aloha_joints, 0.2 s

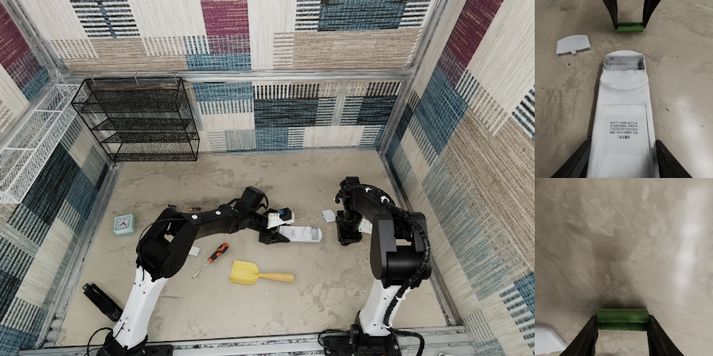R joints -2 104 67 -51 1 92, 324 -324 21, 1 -2 -100, -100 9 -1, 42. L joints -39 135 90 -5 43 41, 353 -130 16, -7 -82 -56, -100 10 -2, 54. Camera -113 -54 891, 63 -2 -78, -5 -100 -1
[-0.685, 2.351, 1.570, -0.087, 0.748, 0.715, 0.59, -0.042, 1.824, 1.175, -0.888, 0.015, 1.600, 0.46]

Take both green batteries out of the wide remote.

[-0.685, 2.351, 1.570, -0.087, 0.748, 0.715, 0.15, -0.040, 1.823, 1.168, -0.885, 0.015, 1.602, 0.61]
